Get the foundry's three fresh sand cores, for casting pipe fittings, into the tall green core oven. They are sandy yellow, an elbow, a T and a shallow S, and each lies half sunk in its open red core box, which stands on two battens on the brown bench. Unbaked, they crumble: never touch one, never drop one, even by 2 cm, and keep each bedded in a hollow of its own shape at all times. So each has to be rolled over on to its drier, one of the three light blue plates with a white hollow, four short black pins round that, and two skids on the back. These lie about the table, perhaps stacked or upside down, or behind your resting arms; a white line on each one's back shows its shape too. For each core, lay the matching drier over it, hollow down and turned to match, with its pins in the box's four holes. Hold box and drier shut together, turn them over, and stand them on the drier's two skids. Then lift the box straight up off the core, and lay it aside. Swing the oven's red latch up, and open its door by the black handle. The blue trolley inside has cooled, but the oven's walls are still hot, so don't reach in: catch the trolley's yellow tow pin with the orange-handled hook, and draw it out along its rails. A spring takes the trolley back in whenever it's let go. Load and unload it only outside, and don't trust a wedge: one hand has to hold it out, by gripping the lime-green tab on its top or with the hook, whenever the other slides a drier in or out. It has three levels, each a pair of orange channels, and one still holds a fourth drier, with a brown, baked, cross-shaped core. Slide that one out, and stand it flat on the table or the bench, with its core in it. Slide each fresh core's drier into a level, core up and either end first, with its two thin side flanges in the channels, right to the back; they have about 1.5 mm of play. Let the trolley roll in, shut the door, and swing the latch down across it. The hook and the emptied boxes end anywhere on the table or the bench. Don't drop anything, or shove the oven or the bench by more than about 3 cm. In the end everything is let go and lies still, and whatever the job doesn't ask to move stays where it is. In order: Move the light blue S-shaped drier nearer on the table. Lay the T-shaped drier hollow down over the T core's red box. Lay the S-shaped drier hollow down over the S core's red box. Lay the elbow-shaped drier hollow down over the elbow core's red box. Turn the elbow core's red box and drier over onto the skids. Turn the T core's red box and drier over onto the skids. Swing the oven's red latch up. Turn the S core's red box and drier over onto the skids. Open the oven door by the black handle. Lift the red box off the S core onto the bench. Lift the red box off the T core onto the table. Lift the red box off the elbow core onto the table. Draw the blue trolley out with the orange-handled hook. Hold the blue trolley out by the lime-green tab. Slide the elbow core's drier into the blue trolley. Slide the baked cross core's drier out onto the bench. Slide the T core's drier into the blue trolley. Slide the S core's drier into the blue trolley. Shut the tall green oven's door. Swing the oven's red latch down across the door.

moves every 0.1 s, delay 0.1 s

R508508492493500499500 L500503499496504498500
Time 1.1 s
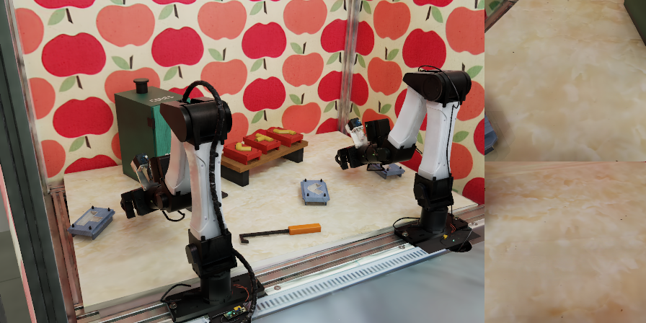C523 R589642593472540587592487536093 L431643518439540569575500566093

R516517484487500498500 L500506498492508495500
R528517477482501497500 L497505494488512493500
R533515472479501498500 L492497493488514494500
R523512476483500499500 L494492497492512496500
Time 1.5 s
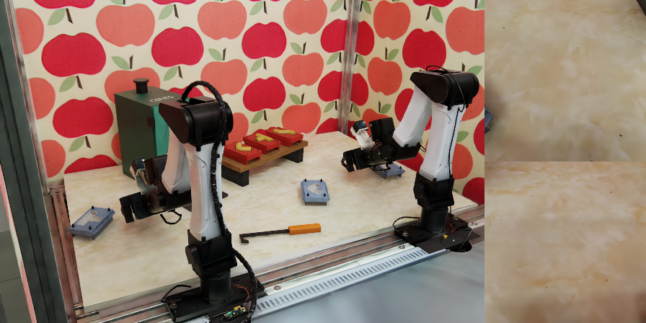C523 R595645590476549584593489534093 L431647516446550568579500562093

R523509476483500500500 L496494496490514496500
R526506476482500500500 L497496494488516495500
R527500479484500501500 L493493493489514496500
R529493481485501501500 L490492491488516496500
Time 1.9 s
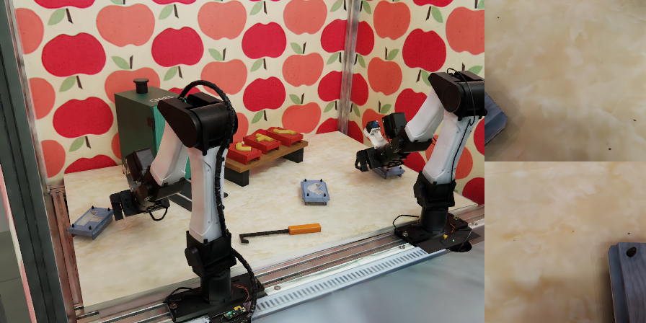C523 R604646585479560577595493531093 L429647514456559568584502554093

R528494481485501501500 L491496489485519494500
R530497479485501501500 L488494485483520493500
R528498479485501501500 L488495484482521493500
R523499481487500501500 L492499482480522492500
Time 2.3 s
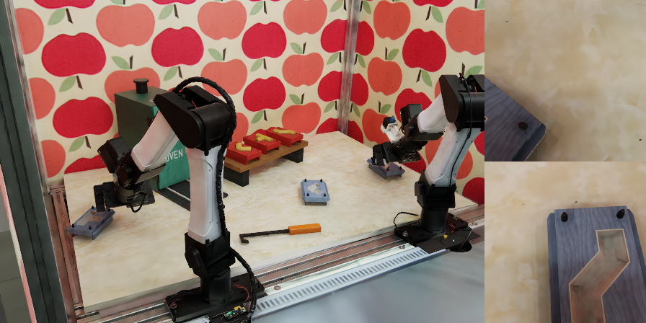C523 R618643580485569570597497523093 L421642510467569565591505541093

R519496484489499501500 L495501480479523491500
R515493489493498501500 L496500479479523491500
R513490494496498500500 L497498478480523491500
R505491497498497501500 L497497476479522491500
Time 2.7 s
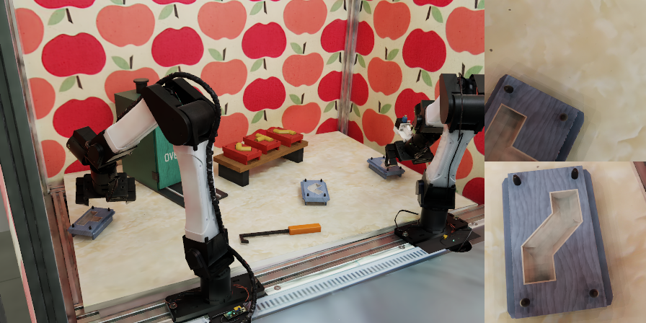C523 R627643576489577563598499519093 L413640507482581555597507522093

R499492499499496501500 L497496475479522490500
R496493499500496502500 L496495475479522490500
R496493500500497502500 L497495474480521491500
R496493501501497502500 L503498477484516492500
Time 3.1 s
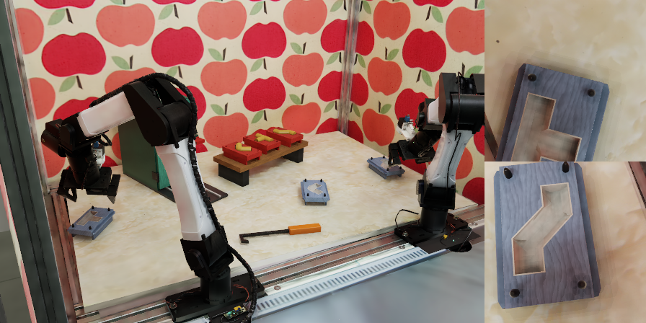C523 R628642576489578562598499520093 L407637504493589545600506503093

R496493502501497502500 L505499478486513492500
R497493502 L504500481487511493500
R498496501 L499498484489510495500
R499498500 L501499485491507495500
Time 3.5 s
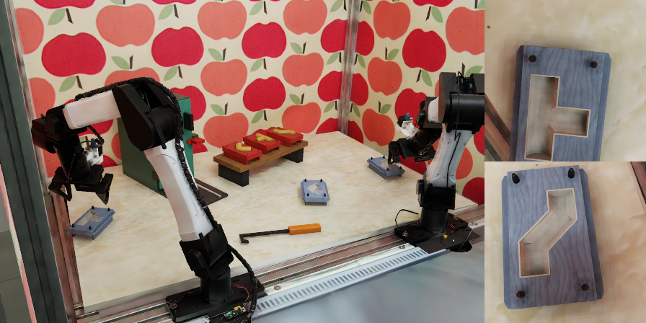C523 R627641576486577562598500522093 L404636501502594533599503487093

L502499487493505496500
L501499488494504496500
L498498491495503497500
L496498492496503498500
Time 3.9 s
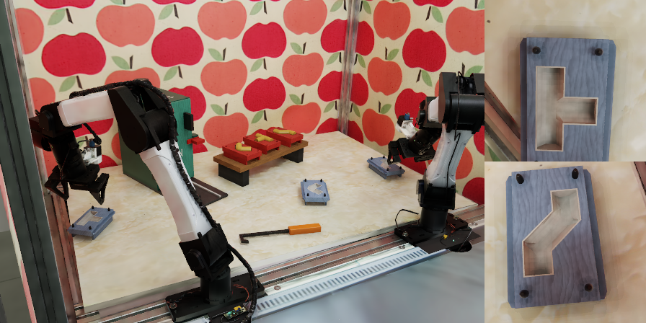C523 R627640576485578561597501523093 L402635500503596529598502481093

L497498492496503498500
L500499491497502497500
L503500491497501497500
L504501491497500496500
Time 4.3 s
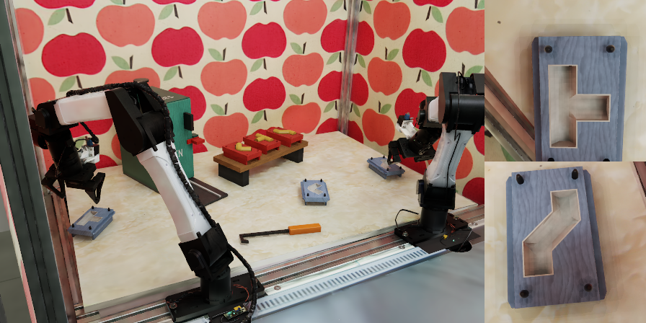C523 R627640576485577562597501523093 L399634501503596528597504478093

L505501492497500496500
L505501492497500496500
L504500493498500497500
L502500495
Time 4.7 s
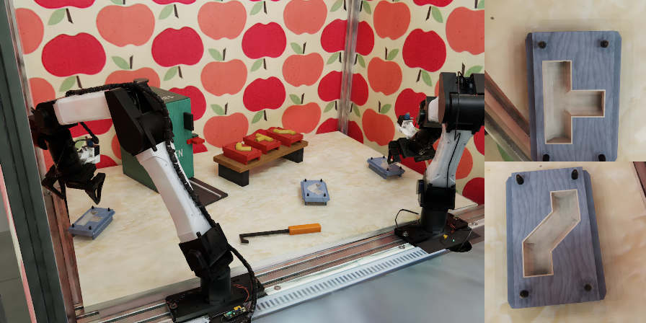C523 R627640576485577562597501523093 L400634500504596526597502477093

L500501496
L499501497
L498501498
L498501498
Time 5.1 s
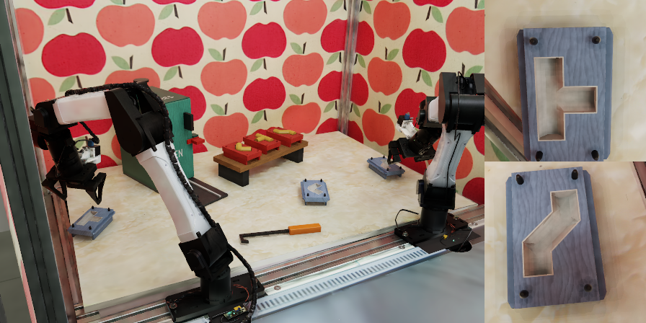C523 R627640576485577562597501523093 L401634499506597525597500477093

L498501498
L498501498
R498499513503500498500 L498509508501499501500
R496499526506499497500 L498517517
R492505537507497497500 L501527526501498501500
R489511541506496498500 L503534533
R492508532505497498500 L506527529
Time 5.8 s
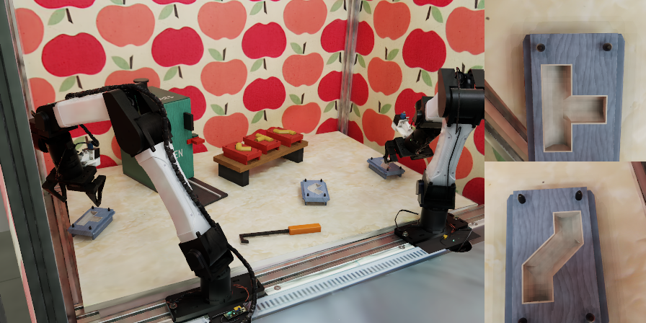C523 R625642582484576563597499526093 L400639501505596526598501478093

R494509527504499499500 L508522528
R494509524504500499500 L508518525502501502500
R494512520 L509518521
R494514515501500500500 L509518519
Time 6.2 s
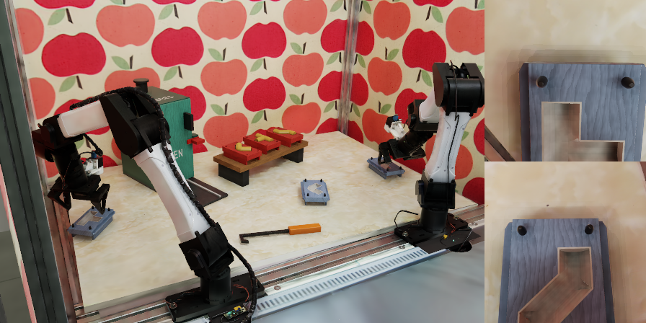C523 R623646589482575563595498530093 L400646506505596526598500480093

R496512512 L509516518
R496511511500500500500 L509513517
R495511509 L509511516
R496510507 L511510514
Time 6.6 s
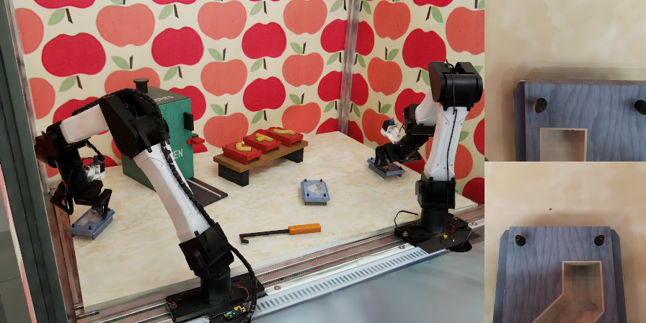C523 R622650592481576563595498531093 L400650508505596526598501480093

R496510505499501500500 L512511513499502499500
R496512503498501500500 L513511512
R496513502 L513513512499503498500
R498510502 L513513512499503498500
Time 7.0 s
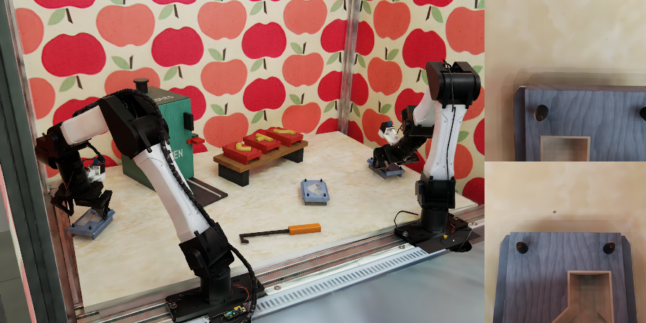C523 R621651593481576562595498532093 L400651508504596527598501481093

R499507502 L513513512499503498500
R500505501 L513513512499503498500
R500506501 L513513512499503498500
R499506500 L513513512499503498500
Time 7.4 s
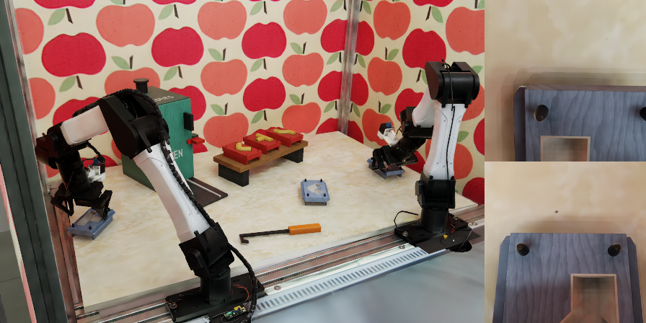C523 R620653593480576562595498532093 L400651508504596527598501481093

R499506500 L513513512499503498500
R499505499 L513513512499503498500
R500504499 L513513512499503498500
R501503499 L513513512499503498500
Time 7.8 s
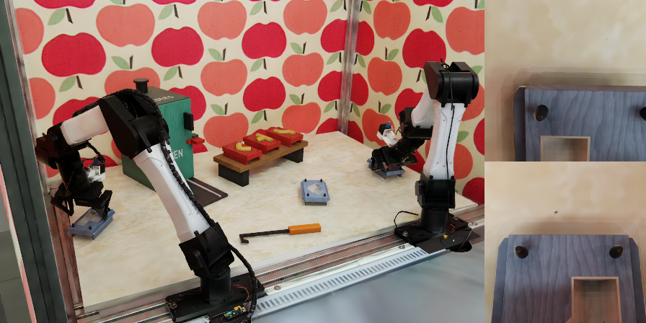C523 R620653594481576562595498531093 L400651508504596527598501481093

R500503498 L513513512499503498500
R500502498 L513513512499503498500
R499502498 L513513512499503498500
R499502498 L513513512499503498500
R499502498 L513513512499503498500
R500502498 L513513512499503498500
R500502498 L513513512499503498500
R500502498 L513513512499503498500
R500502498 L513513512499503498500
L513513512499503498500
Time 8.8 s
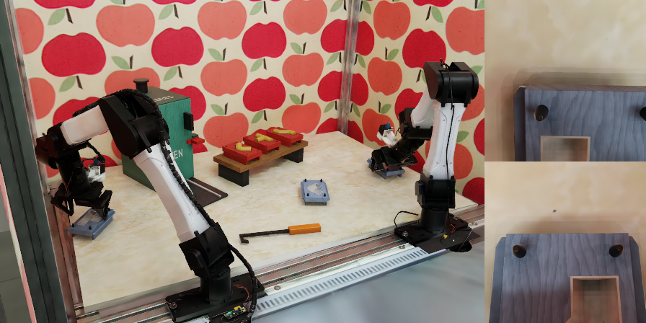C523 R620654594482577562595498531093 L400651508504596527598501481093

L513513512499503498500
L513513512499503498500
L513513512499503498500
L512509507498502498500
L510504503498502497500
L507500500498502497500
L505495500498503497500
L502491499499502499500
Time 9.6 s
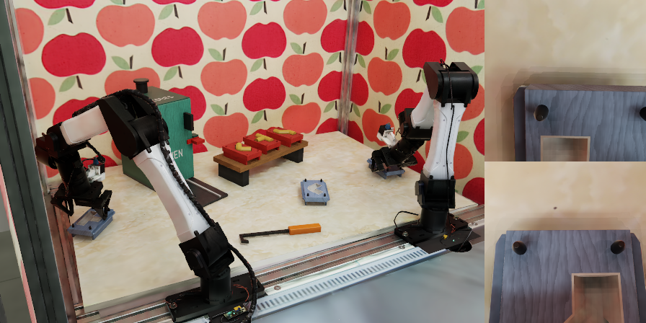C523 R620654593482577561595498531093 L400651508505596526598500481093

L498486499
L500487502
L502490505501503501500
L506495507500503500500
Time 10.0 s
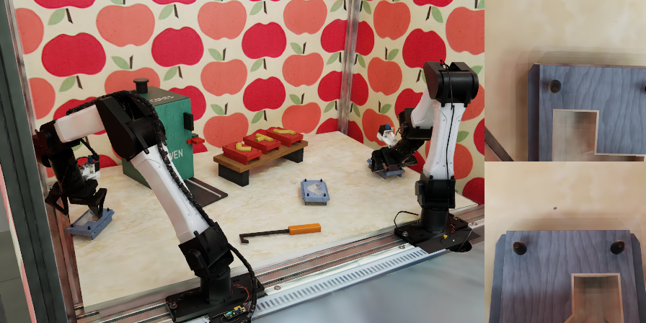C523 R620654594482577561595498531093 L398648506505597526598500481093

L508497507500503500500
L507497508
L507497508
L507497508
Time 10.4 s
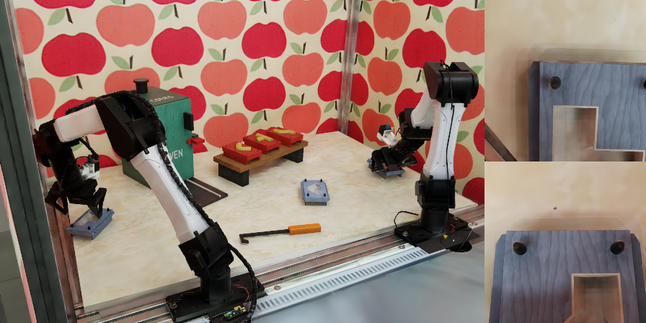C523 R620654594482577561595498531093 L398648505506597525598499481093

L505497506
L504497505
L503497503
L501498501
L500498500
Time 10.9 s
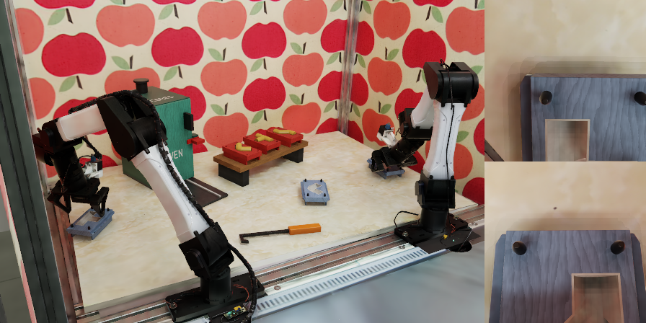C523 R620654594482577561595498531093 L399648507506597525598499479093

L500498500
L500498500
L500498499
L500498500
L500498499
L500498500
L500498500
L500498500
L500498500
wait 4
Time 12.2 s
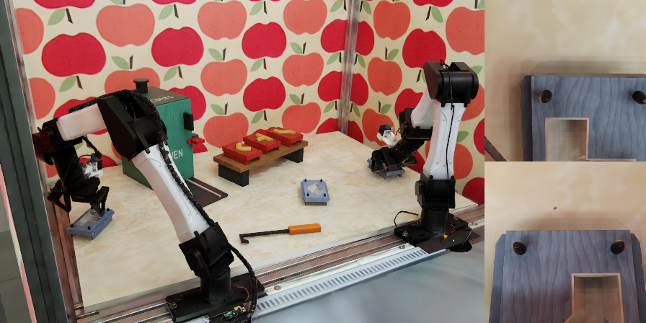C523 R620654594482577561595498531093 L399648507506597525598500479093

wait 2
L504500505
L508500511501501501500
L510502514
L510503516
L504507512
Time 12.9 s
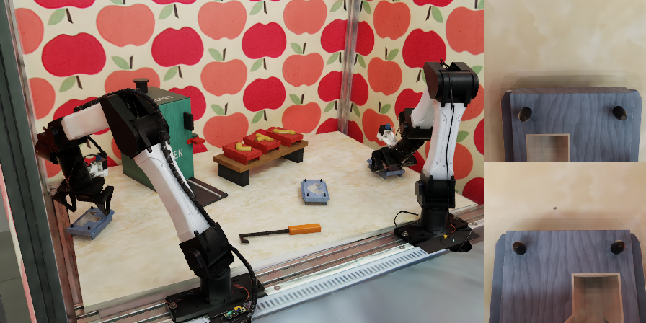C523 R620654594482577561595498531093 L403648509507597525597499477093

L499510507
L496511503
L496508502
L497509501
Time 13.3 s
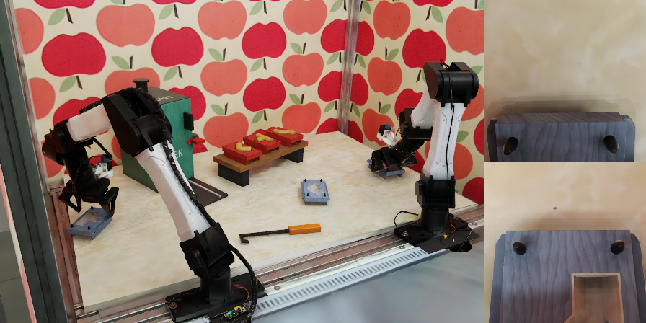C523 R620654594482577561595498531093 L404650511507596526597499476093

L498510501
L499511500
L499512500499498499500
L498509500
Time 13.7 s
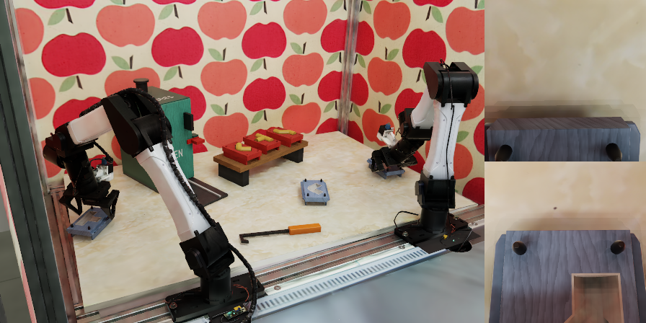C523 R620654594482577561595498531093 L404652511506596526597500477093

L497507501
L497507501
L497507501
L497507501
L497507501
L498507501
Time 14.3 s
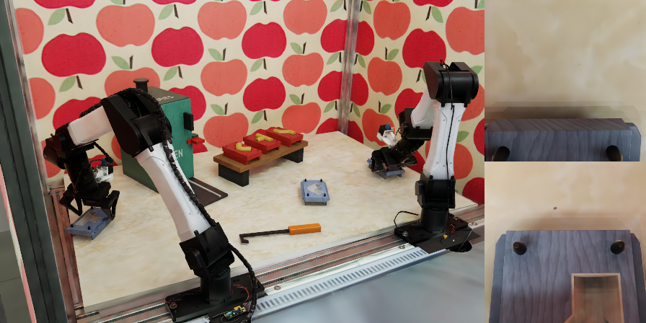C523 R620654594482577561595498531093 L404653511506596526597499478093

L498507500
L498506500
L499506500
L499503500
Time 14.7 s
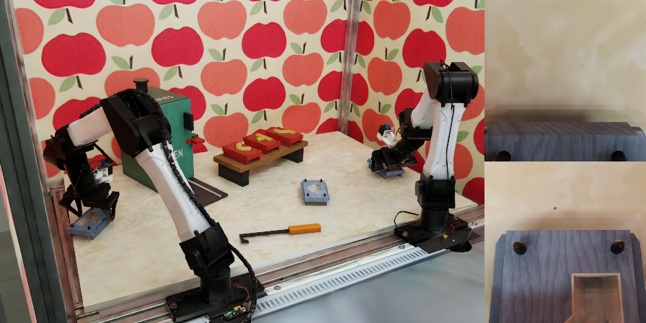C523 R620654594482577561595498531093 L404654511506596526598499478093

hold
L499497501
L499498501
hold
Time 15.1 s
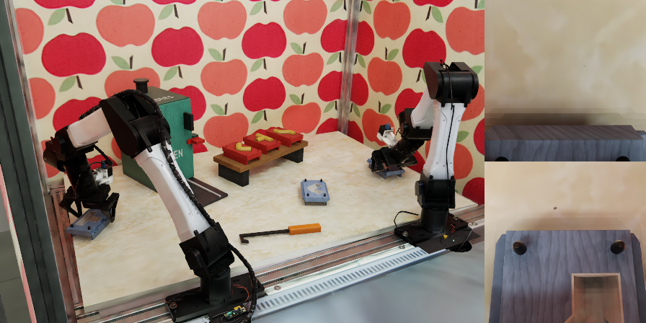C523 R620654594482577561595498531093 L404655511507597525598499478093

hold
hold
R500499500499500501475 L500499500500501500475
R500499500499500501475 L500499500500501500475
R500500500499499501487 L500499500500501500487
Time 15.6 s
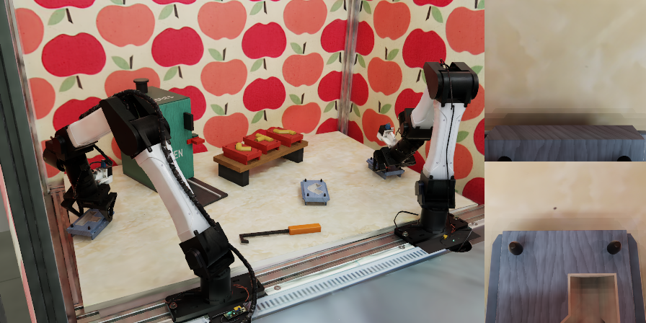C523 R620654594482577561595498531080 L404654511507597525598499478080

R499499500500499500492 L501500500500500500492
R499499500500499500492 L500500500500500500492
R499499500500499500492 L500500500500500500492
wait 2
R499500499499500500490 L501500500
R499501498 L502500499
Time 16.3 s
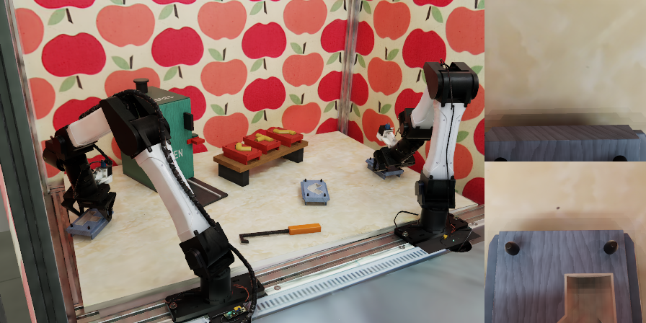C523 R620654593481577561595499531078 L404654511506597525598499478078

R500494496497500500490 L502487498
R501487494496501501490 L503473498
R500478494496501501490 L503467498
R500470495 L504464497500500500490
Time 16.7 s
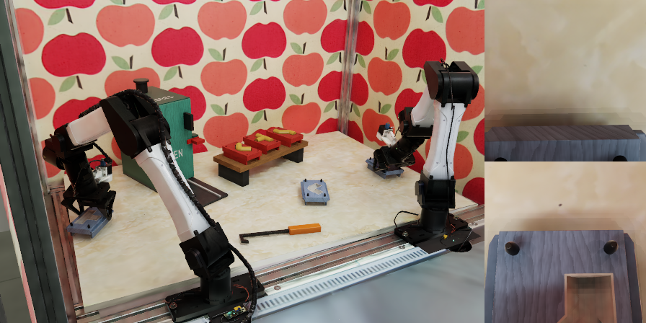C523 R619653592480579558595500532078 L404652511507597525598499478078

R501469501502500500490 L505471496
R501474504503501500490 L505475496
R501482504503501500490 L503478498
R502484505504501499490 L502479499
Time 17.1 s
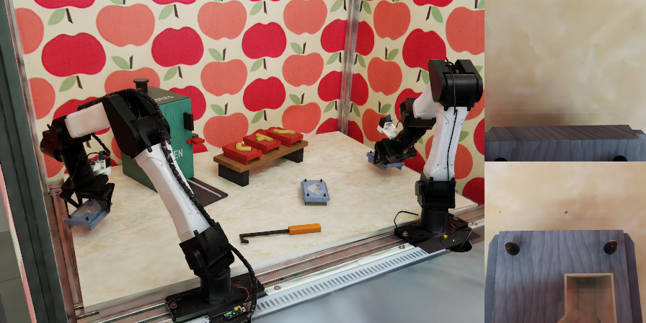C523 R619647592480580557595501532078 L404648511508597524598497478078

R502481507505501499490 L501480500502500502490
R502478510507501499490 L501482500
R502478511507501499490 L501484499
R502481509506501499490 L501484500
